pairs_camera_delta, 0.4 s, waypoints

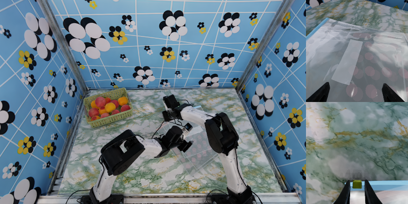R 97 88 1038, -17 17 97, 94 -28 21, 21. L 191 198 909, 69 -5 72, 59 62 -52, 82. Camera 884, -1 -64 -77

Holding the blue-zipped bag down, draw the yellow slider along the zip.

R: position x=+0 y=+1 z=+0 grip=+13 | L: position x=+0 y=+1 z=+1 rotation rx=-0.2 ry=-0.2 rz=+0.1 grip=+1
